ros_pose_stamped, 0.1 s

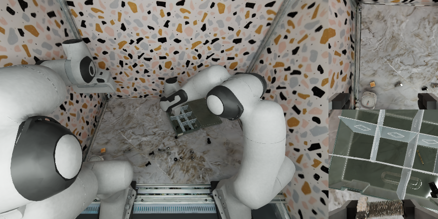R 535 15 105, 4 -2 -100, -85 -52 -2, 47. L 390 406 383, -1 0 -100, 3 -100 0, 78. Camera -131 68 894, 65 -1 -76, 0 -100 1
right_pose: {position: {x: 0.5351, y: 0.0147, z: 0.1051}, orientation: {x: -0.872, y: 0.489, z: -0.021, w: 0.002}}
right_gripper: {position: 0.0472}
left_pose: {position: {x: 0.3895, y: 0.4060, z: 0.3826}, orientation: {x: 1.000, y: 0.016, z: -0.003, w: 0.002}}
left_gripper: {position: 0.0780}

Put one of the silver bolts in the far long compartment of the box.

right_pose: {position: {x: 0.5915, y: 0.0080, z: 0.0954}, orientation: {x: -0.843, y: 0.538, z: -0.002, w: 0.000}}
right_gripper: {position: 0.0364}
left_pose: {position: {x: 0.3894, y: 0.4059, z: 0.3825}, orientation: {x: 1.000, y: 0.015, z: -0.003, w: 0.002}}
